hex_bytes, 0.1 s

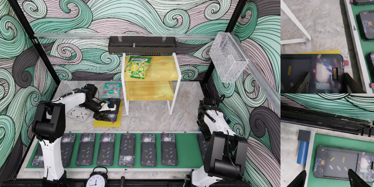R 376 791 385, 42 91 1, 16 -6 -98, 76. L -181 816 516, 64 76 -4, -10 3 -99, 58. Camera 887, 0 76 65, 100 -1 0

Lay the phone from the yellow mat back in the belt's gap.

8008008008008008002BB81593F7E08098007F8D02
